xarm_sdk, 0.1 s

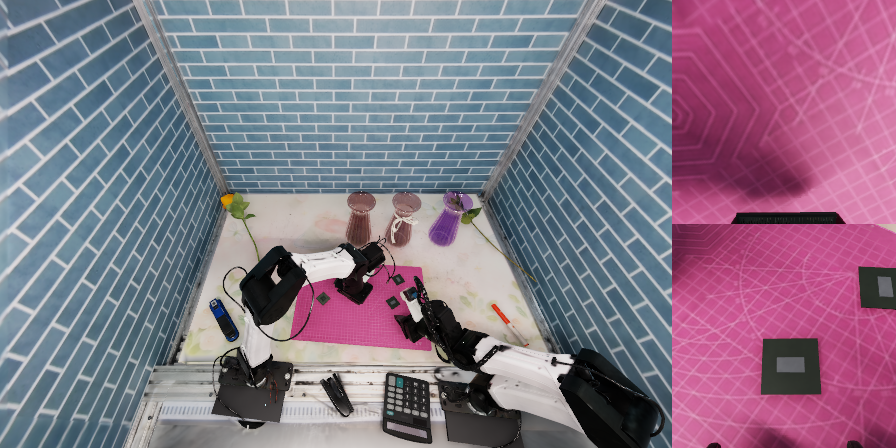R 209 -119 38, 60 45 -66, 60 -80 -1, 55. L 249 43 34, 4 -8 -100, -51 -86 5, 35. Camera -149 59 887, 63 7 -77, 10 -99 0
right.set_servo_cartesian([208.6, -118.9, 37.8, -179.5, -48.7, 36.4])
right.set_gripper_position(506)
left.set_servo_cartesian([249.1, 42.7, 34.3, 177.3, -4.1, -30.3])
left.set_gripper_position(321)

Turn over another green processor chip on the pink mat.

right.set_servo_cartesian([214.5, -117.0, 44.6, -179.1, -51.0, 35.1])
right.set_gripper_position(513)
left.set_servo_cartesian([238.8, 57.9, 15.5, 178.9, 1.7, -29.2])
left.set_gripper_position(0)
